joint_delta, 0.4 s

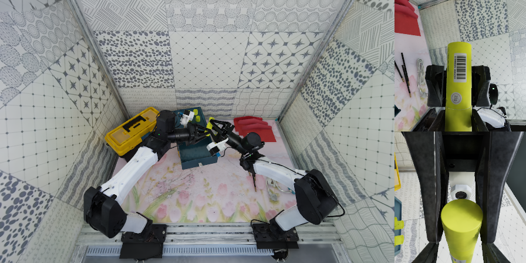R joints 30 89 53 55 -26 -84, 362 -4 368, 51 81 28, -18 -22 96, 46. L joints -27 81 74 -10 47 -61, 320 16 365, 25 -95 -19, -19 -24 95, 24. Camera -110 63 901, 63 -1 -77, -1 -100 0

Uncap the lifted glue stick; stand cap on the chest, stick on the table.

R501498498501504494454 L500500500499499500476
